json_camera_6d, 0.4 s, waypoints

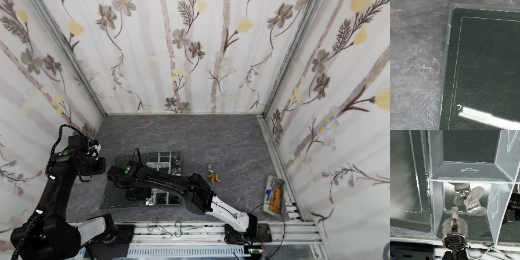R -237 308 772, -6 67 74, 100 1 7, 4. L -438 182 793, -5 36 93, 99 -13 10, 20. Camera 887, 0 -64 -77
{"right": {"position": [-0.237, 0.308, 0.772], "rotation": [-0.045, -0.740, 0.671, 0.997, 0.006, 0.075], "gripper": 0.004}, "left": {"position": [-0.438, 0.182, 0.793], "rotation": [-0.157, -0.925, 0.346, 0.986, -0.130, 0.101], "gripper": 0.020}}

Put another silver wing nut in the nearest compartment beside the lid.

{"right": {"position": [-0.237, 0.323, 0.786], "rotation": [-0.032, -0.742, 0.669, 0.998, 0.015, 0.064], "gripper": 0.000}, "left": {"position": [-0.438, 0.182, 0.794], "rotation": [-0.160, -0.924, 0.346, 0.986, -0.134, 0.098], "gripper": 0.020}}
